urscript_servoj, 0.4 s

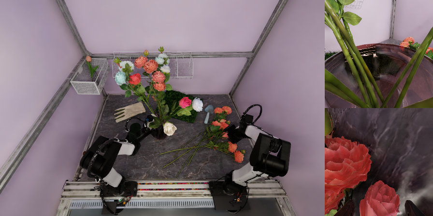R joints -23 91 49 -29 -16 38, 317 -388 40, 38 14 -91, -78 -49 -40, 62. L joints -24 91 25 63 25 1, 346 76 171, 66 -75 -6, -75 -66 1, 66. Camera -120 59 880, 63 0 -78, -1 -100 0
servoj([-0.3941, 1.5969, 0.8596, -0.5130, -0.2832, 0.6663]) # right
rq_move(87) # right
servoj([-0.4145, 1.5936, 0.4384, 1.0988, 0.4438, 0.0228]) # left
rq_move(76) # left

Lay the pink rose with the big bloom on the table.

servoj([-0.3969, 1.5957, 0.8686, -0.5187, -0.2900, 0.6618]) # right
rq_move(84) # right
rq_move(83) # left
